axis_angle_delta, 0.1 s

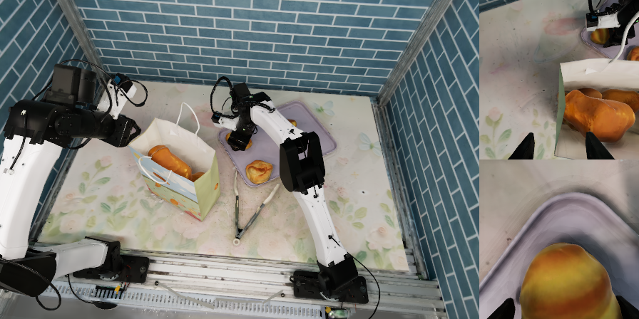R 471 -14 26, 17 20 -97, 95 -29 10, 79. L 269 243 315, 57 -23 -79, -37 -93 0, 44. Camera -154 -47 884, 53 2 -85, 8 -100 2

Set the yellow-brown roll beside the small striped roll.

right position: -0.1 -1.4 4.5; rotation: 0.63 -0.78 -0.02 0.8; gripper: 7.9
left position: 0.0 0.0 0.0; rotation: 0.48 0.33 -0.82 0.1; gripper: 4.5
